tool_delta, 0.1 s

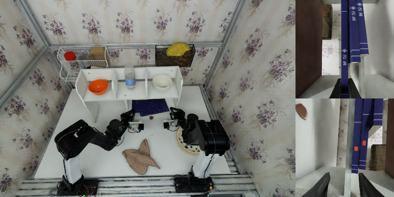R 152 764 552, -50 15 85, -6 -99 14, 46. L -93 730 528, 47 1 88, -1 100 0, 9. Camera 876, 0 75 66, 100 1 0

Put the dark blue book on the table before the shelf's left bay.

R500500500500500500500 L500500500499500500491
